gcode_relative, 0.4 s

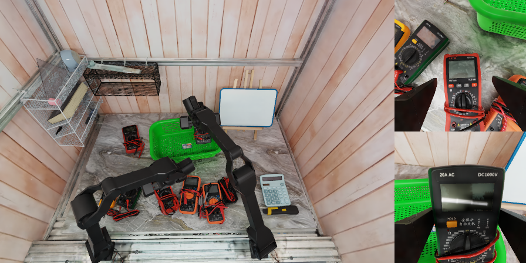R 530 -88 186, 66 -9 -75, 1 -99 13, 79. L 246 90 97, 31 29 -91, 47 -87 -12, 86. Camera -116 -59 907, 63 -1 -78, -1 -100 0

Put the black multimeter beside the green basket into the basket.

T1 G91 G1 X2.5 Y0.0 Z-22.2 A-0.2 B1.8 C-0.6 S38.6
T2 G91 G1 X-15.1 Y-2.2 Z-18.1 A0.0 B-0.2 C2.3 S86.0
